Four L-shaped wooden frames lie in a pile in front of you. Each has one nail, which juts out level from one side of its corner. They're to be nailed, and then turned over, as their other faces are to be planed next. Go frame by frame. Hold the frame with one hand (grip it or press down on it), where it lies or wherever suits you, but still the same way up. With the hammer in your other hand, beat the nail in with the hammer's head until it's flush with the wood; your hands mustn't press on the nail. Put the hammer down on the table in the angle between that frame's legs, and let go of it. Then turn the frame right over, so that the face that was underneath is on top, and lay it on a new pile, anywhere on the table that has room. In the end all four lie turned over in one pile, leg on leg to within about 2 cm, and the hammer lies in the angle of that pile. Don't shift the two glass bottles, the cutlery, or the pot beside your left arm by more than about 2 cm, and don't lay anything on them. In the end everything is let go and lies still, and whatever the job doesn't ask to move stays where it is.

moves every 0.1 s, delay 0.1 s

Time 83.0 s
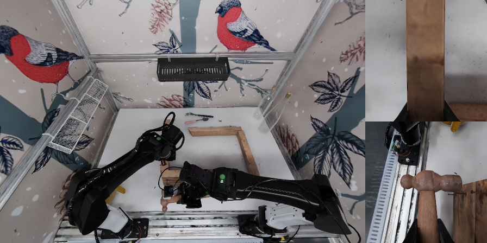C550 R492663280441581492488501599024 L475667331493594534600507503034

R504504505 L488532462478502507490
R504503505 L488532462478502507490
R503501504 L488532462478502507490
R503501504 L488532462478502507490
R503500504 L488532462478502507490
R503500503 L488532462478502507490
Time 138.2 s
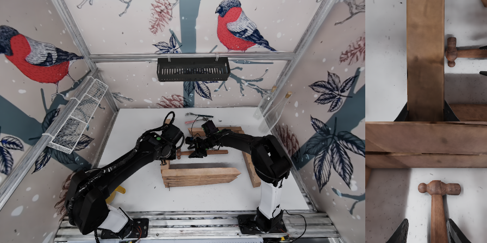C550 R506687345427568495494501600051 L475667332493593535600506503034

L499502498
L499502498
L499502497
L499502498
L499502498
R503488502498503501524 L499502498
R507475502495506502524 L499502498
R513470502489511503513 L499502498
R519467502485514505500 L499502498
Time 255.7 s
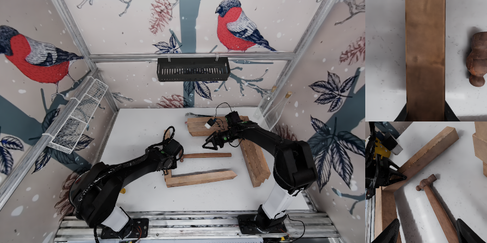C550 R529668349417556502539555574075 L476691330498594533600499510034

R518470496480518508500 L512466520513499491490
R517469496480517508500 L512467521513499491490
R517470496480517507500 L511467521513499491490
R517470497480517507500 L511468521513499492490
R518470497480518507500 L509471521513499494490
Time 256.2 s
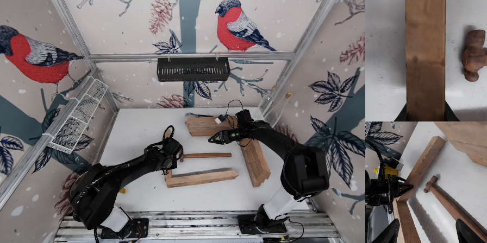C550 R536660350414550509548573548075 L477688330502594534599495509034

R518470496480518507500 L512465524516500490490
R517471496480518507500 L515463523517502487490
R517472496479517508500 L517462522519504483490
R518473496479517508500 L520462522520506481490
R518473496479518507500 L522465520521508480490
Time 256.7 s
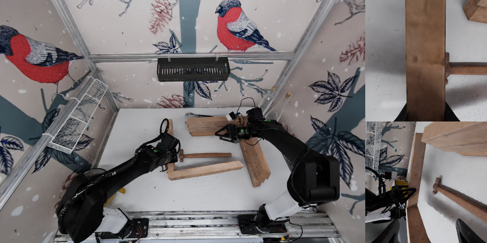C550 R544652350413546518549586517075 L482673336517585550597477506034

R518471497480518507500 L523468519520508480490
R517469497481518507500 L523468519520509479490
R517469498482518507500 L524463522521509477490
R517468499482518507500 L526457524523510475490
R517467500483518507500 L528451525524510474490
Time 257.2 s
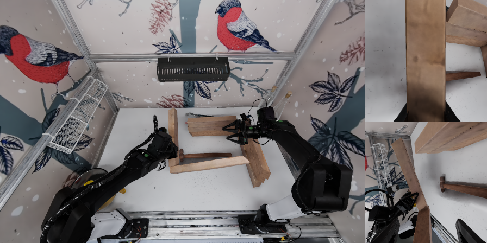C550 R552646350415545527541589483075 L487664341539569561589456494034

R505466497484512508500 L531446525525511473490
R493466494485507508500 L533443524526512473490
R483466489484502509500 L532442523526512472490
R478466485484500509500 L532443522526513472490
R478468478483500510500 L530446521524513472490
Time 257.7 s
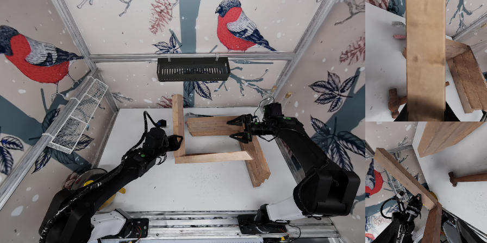C550 R551637349413542527530587461075 L495649349561541568573437473034

R480470473482501510500 L527450519523513472490
R484473473485501508500 L525450517522514472490
R487474473488501507500 L524446515523514472490
R489477470489501506500 L528445514524513474490
R491480468488500506500 L530444512524511477490
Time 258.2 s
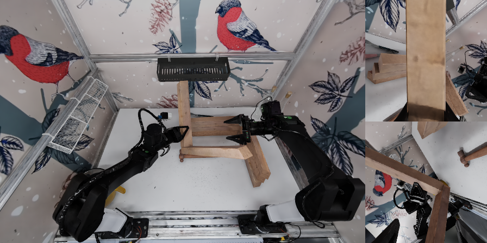C550 R546631343410537521521581446075 L502640355575516564552427457034

R492483469489500505500 L528444510523509480490
R489484473491498504500 L523448507521506483490
R487486476493498503500 L520456502518505486490
R486487479494497502500 L517466500514504488490
R489487481496498501500 L514475500511502490490
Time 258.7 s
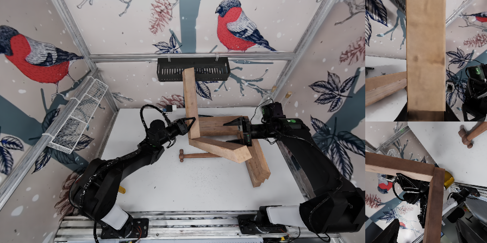C550 R542626334407534516517575436075 L511629360582493557535428440034

R491488484497498501500 L511481501509501491490
R492488486 L510483502508500492490
R493488487499499501500 L509483503508500492490
R493487487500499501500 L508482503508500492490
R493487487500498501500 L508482503508500491490
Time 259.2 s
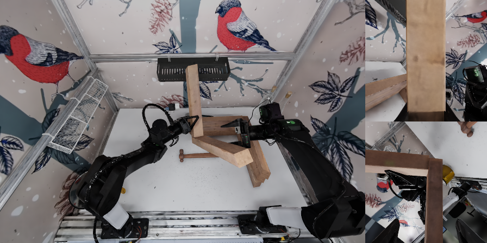C550 R539625331407534513517572432075 L514627360583489555532429437034

R494489489 L506484502507499492490
R496490492 L505486501506499493490
R497490493 L504487500505499493490
R498490493 L504487500505499494490
R498490493 L503488500505499494490
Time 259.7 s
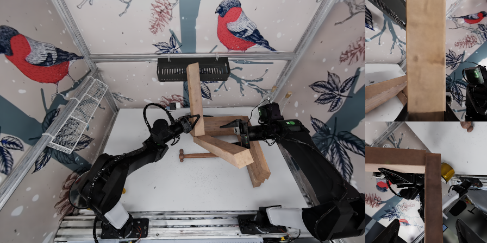C550 R538624330406534511517570431075 L515626361583486554530429436034

R498490493 L503488500506499494490
R498491494 L502488501505499494490
R499493497 L500489501505498495490
R500495499 L498489501504498496490
R500498501 L497491501504498497490
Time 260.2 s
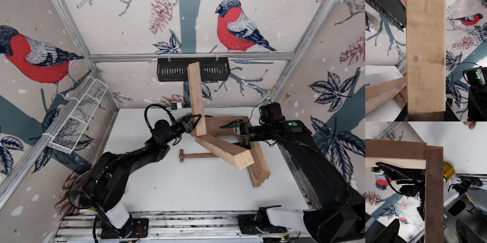C550 R537622328406533511518572433075 L516625361583482553527430434034

L498494500
hold
L500502501
L500504501
L500504501
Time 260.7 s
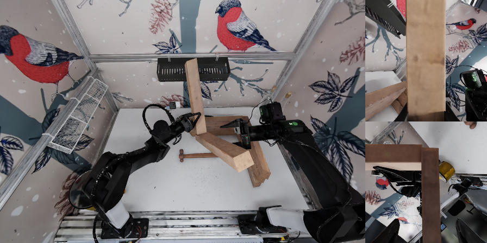C550 R537622328406533511518572433075 L516622361581477554526432432034

R492507500500501498500 L500504501
R485513499501502496500 L500504501
R477517501501503496500 L500504501
R476518506501504496500 L500504501
R477516513502505497500 L500504501
R478515515502506498500 L500504501
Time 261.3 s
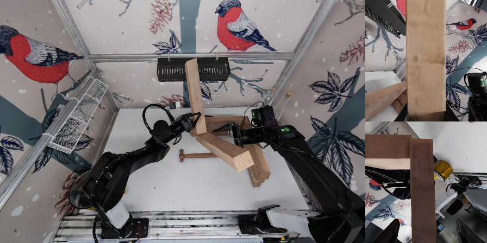C550 R529625325407535508521571433075 L516622361581477554526432432034

R481514515502506499500 L500504501
R484512514502505499500 L500503501
R490509514502505499460 L500503500
R494509513502505499460
R497511511501504498460
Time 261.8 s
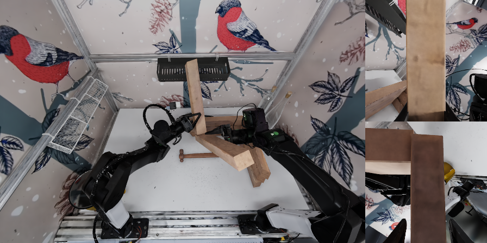C550 R522626327407535510519572433035 L516623361581479554527431433034

R499512509500504498464
R500509509501503498471
R500509509501503498470
R500509509501503498470
R501509509501503498490
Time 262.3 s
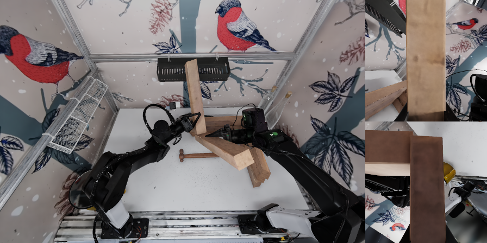C550 R522627327407535511519572433030 L515623361581479554527431433034

R501508508501503498490 L501500499500501500540
R501507507501503498490 L501500498500501500540
R501505506501502498490 L502501498500501500540
R501492502 L502504499500500502523
R502489500502500502490 L502503498501500502518
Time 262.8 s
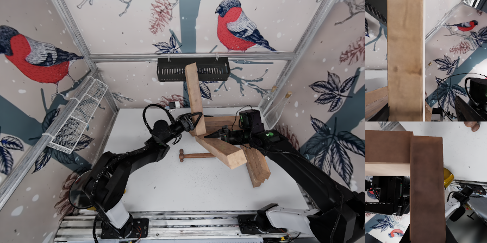C550 R522632330409539513520570431030 L516622361581478554525430434086

R500487498502499503490 L500504499501500502508
R500485497503498504490 L500505500
R500485497503498504490 L500506500
R508485499503498504490 L489509493
R516485502503498503490 L478511486
R525488508507498498490 L470513482
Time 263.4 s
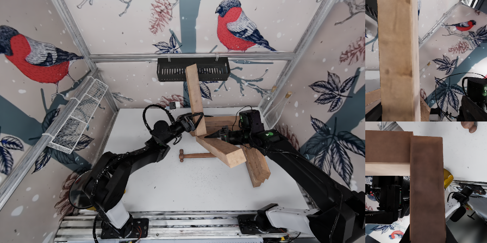C550 R524633329409539511520567429030 L515623360581477554525430433094

R530488516513498493490 L467510482
R529489518519494488490 L473509488
R525488513524488485490 L480520494494502504500
R523488509526484483490 L485529499491502505500
R523489508526483482490 L486532501489502505500
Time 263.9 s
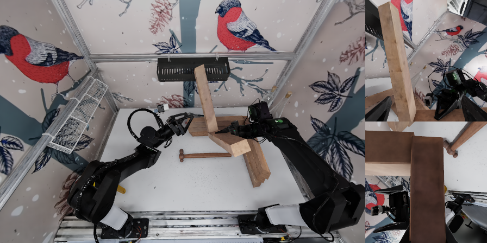C550 R538635338419556518531566432030 L503617354580470552524437426094

R524491509524483481490 L486531500488502505500
R526492510522484481490 L485529500488502504500
R526493512520485481490 L485528499488502504500
R526493511519485481490 L485529500488501503500
R526492512519484480490 L485530500487501503500
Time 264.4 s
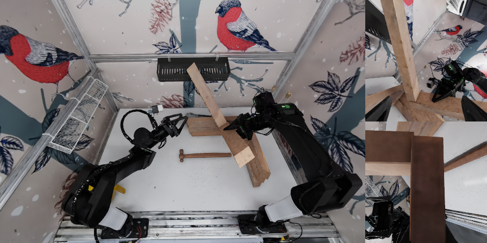C550 R550636344437575521559564450030 L497617353580470552525438426094

R526492513518485480490 L486530500487502503500
R526491514517485480490 L485529501487502503500
R527491515516485480490 L485528501488502503500
R528492516515486480490 L485529500487501503500
R528492517515486480490 L486529500487502503500
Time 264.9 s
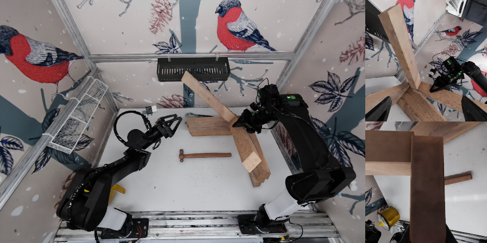C550 R562636351457586527580550467030 L492617352580470552525438426094

R528492517514487480490 L486529499487502503500
R528491519514487480490 L485528500487502502500
R528489521513487480490 L485529500486501502500
R528489522513488479490 L485529500487501502500
R528490524514488479490 L485528500487501502500
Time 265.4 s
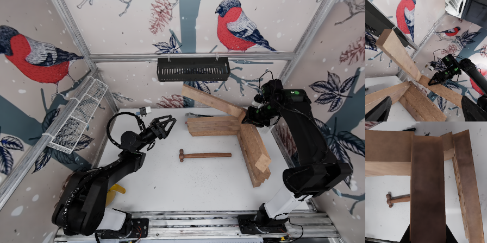C550 R576635359482592535596524485030 L486617350580470552525439425094

R527492523514489480490 L485528501486502502500
R519491520512491486490 L490528502486502502500
R516493521512492488490 L491528502486502501500
R512497520511493490490 L493529502486502501500
R511499519511494491490 L492529503486501501500
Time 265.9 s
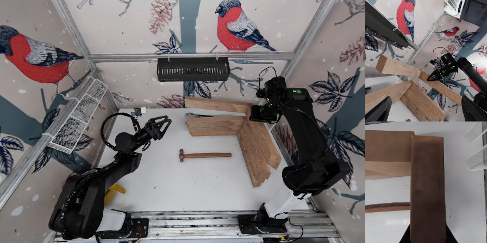C550 R586636364500591542600502496030 L482617349581471550525439425094

R510496517511495493490 L492528504486500501500
R506489514511496496490 L494527504486500501500
R503486512511497498490 L494527504486501501500
R501486510511497499490 L495528505486501501500
R501489508510498499490 L495529505485500501500
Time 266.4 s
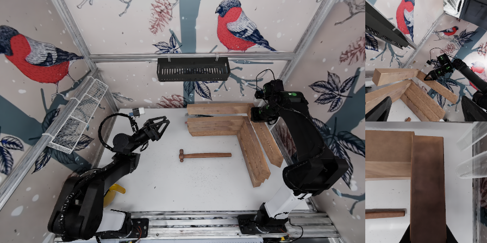C550 R590640368506590544600493500030 L480617348581471550525440424094

R502488507510498498490 L495529505485500501500
R502485507511498498490 L495529505485500501500
R501481507512498499490 L495529506485500500500
R500478505512499501490 L495531507485500500500
R498476504511499502490 L496530507485500500500
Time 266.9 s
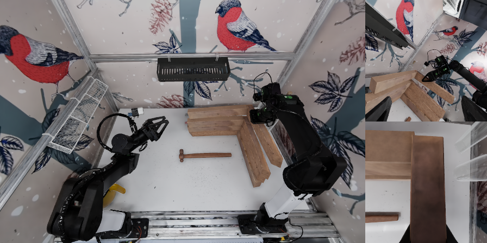C550 R592644369509589544599488502030 L479617348581470550525440424094

R497476503511499502490 L496530507485500501500
R496476502510499502490 L497530508485500501500
R496477502509500502490 L497531508485500501500
R496479502508500503490 L498528508486500501500
R496486503506500503490 L499523507488500501500
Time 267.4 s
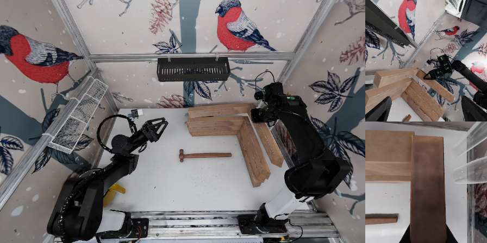C550 R592641369510587549599488502030 L479619348581472551525437426094

R496493503504500503490 L500516506491500500500
R496498503 L500511505494500500500
R497500502 L500507503496500500500
R498501501 L500503501
hold
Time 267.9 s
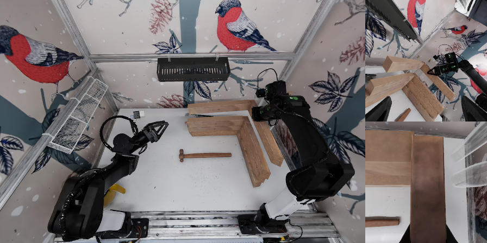C550 R592638370508584553599490502030 L479624349582478554525430433094

hold
L500498499
L500498499
L500497499
L500497499
L500497500
L500498500
L500497499
L500497499
L500498500
L500498500
L500498500
L500498500
L500498500
R502513495
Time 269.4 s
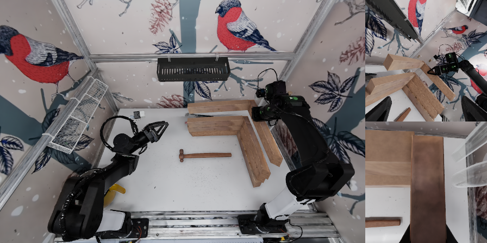C550 R591638370507584553600490501030 L479625349582478554525430433094

R503526489501499501490
R502535489
R502533495
R500518506505499500490
R500508511507499500490
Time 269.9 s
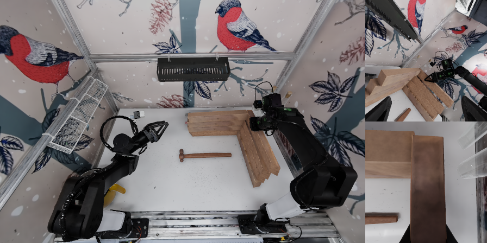C550 R592652364507587550600492501030 L479624349582478553525430433094

R500502510505499500490
R500500507503499499490
R500500506
R500501504
R500502502
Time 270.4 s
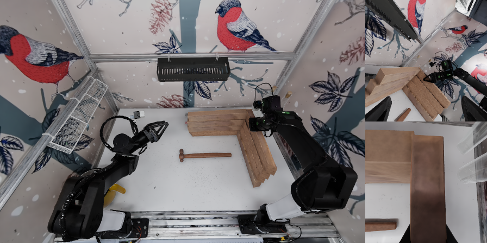C550 R592652366507584554600491501030 L479624349582478553525430433094

R501503501
R500503501
R500503501
R500503501
R501503501
R501508501
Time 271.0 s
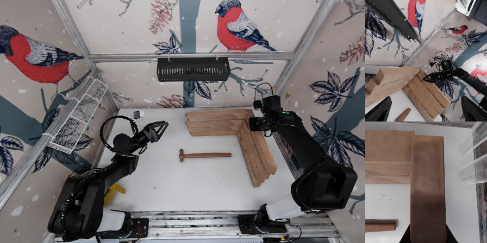C550 R592652366507584554600491502030 L479624349582478553525430433094

R501512501
R500513500
R501512500
R501511500499500500523
R501511500499500500522
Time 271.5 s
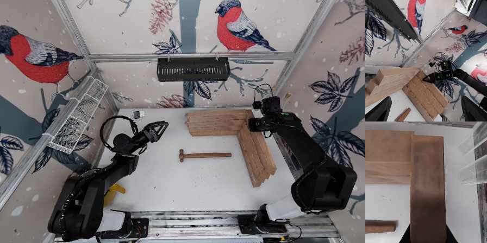C550 R592653367506583555600491502031 L479624349582478553525430433094

R501511499498500500520
R503517490493501498500
R504506484489501497500
R504494482488501497500
R502472483488498497500
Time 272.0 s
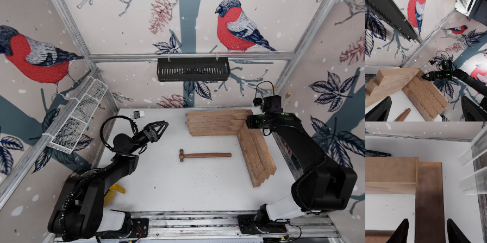C550 R591648371504578562600493502051 L479624349582478553525431433094

R499459486489494496500
R493461481486488496500
R488471475483483495500
R478495468480478495500
R469514465480474496500
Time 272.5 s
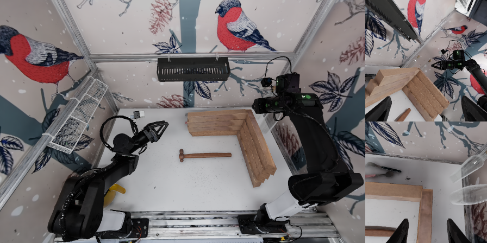C550 R589618373498572569599490513051 L478624349582478553525431433094

R461538466479473497500
R459548470482474498500
R459551473484475499515
R461546475488476499515
R462534479493476500508
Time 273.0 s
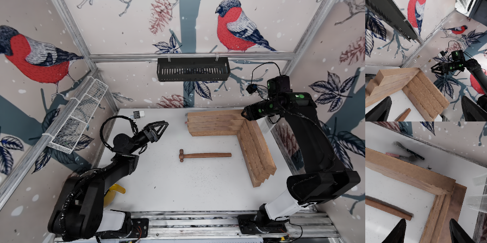C550 R573630366478581555590495543065 L478624349582478553525431433094

R462531479496476500500
R461531479496476500500
R461533479496476500500
R462534480496477500500
R463535479495477500500
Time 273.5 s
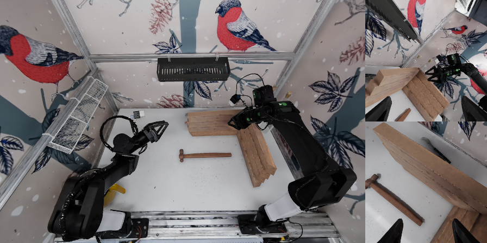C550 R558639363461579548575497566065 L478624349582478553525431433094

R464534478495477500500
R464534478496477501500
R464538477495477501500
R464541477494477500500
R464541478494477500500
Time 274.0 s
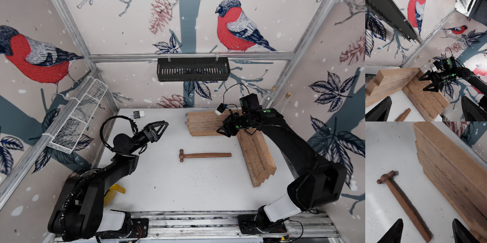C550 R543647359447576538556497583065 L478624349582478553525431433094

R464545478494477499500
R465549476493478499500
R466549475493478499500
R466547476493478499500
R467547476493478499500
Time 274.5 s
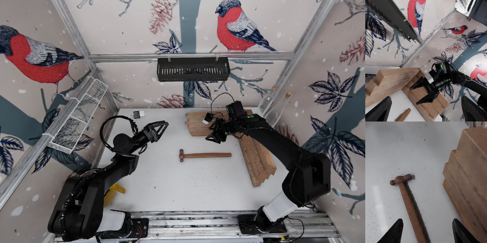C550 R528657355436573525533497594065 L478624349582478553525431433094

R467547475493478499500
R469548473493478499500
R480540476493483498500
R484538476493485497500
R486536477493486497500
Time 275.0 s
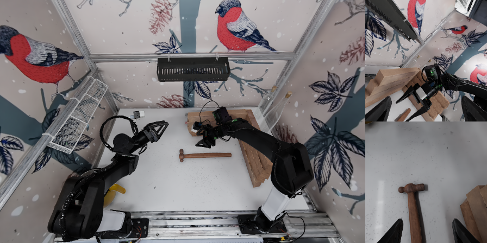C550 R515666353429570512512495599065 L478624349582478553525431433094

R485538476492486496500
R489536477491489495500
R495534479491492495500
R500531482492494495500
R501532482491495495500
